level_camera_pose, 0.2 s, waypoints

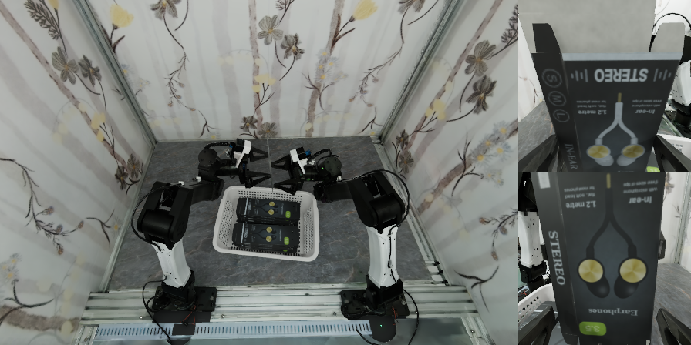R 46 677 516, -99 -9 -10, -11 9 99, 94. L 13 620 512, 100 -8 -1, -1 -2 -100, 90. Camera 883, -1 79 61, 100 2 0
R512669379401491490489509599094 L503655378600492499499498400090

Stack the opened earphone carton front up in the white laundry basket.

R510669377401491488487509599095 L503655378600492499499498400087
